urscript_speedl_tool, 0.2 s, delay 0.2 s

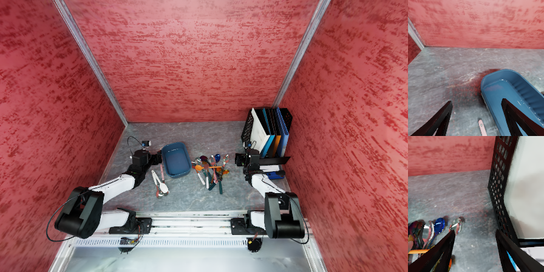R 241 778 498, -4 53 84, 100 4 1, 67. L -297 766 505, 5 44 90, 100 -8 -2, 77. Camera 901, 1 77 64, 100 -1 0

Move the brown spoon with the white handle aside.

speedl(in_tool([-0.053, -0.058, -0.085, 0.18, -0.92, 0.05]), a=5) # right
rq_move(151) # right
speedl(in_tool([-0.070, 0.253, -0.076, 0.02, -0.68, 0.02]), a=5) # left
rq_move(101) # left
